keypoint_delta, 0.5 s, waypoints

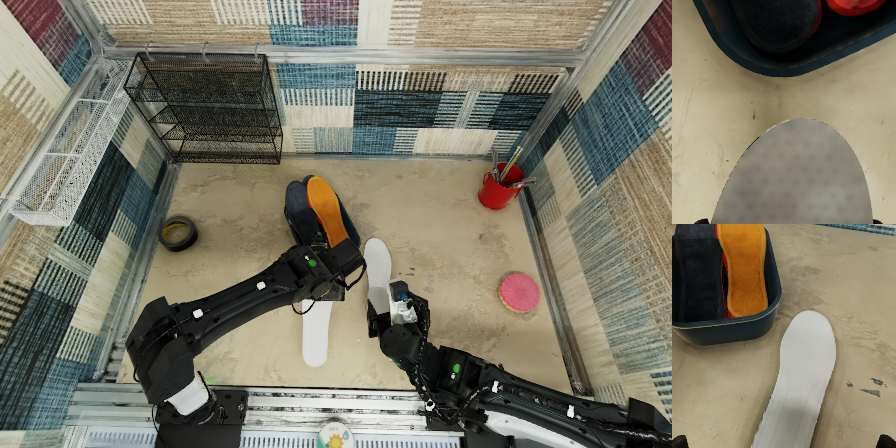R 113 751 231, -20 47 86, 97 -2 24, 85. L -46 782 273, -2 96 28, 100 3 -2, 70. Camera 910, -1 87 49, 100 1 0

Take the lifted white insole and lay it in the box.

R439504501495500499504501501 L507493583483502509499504473
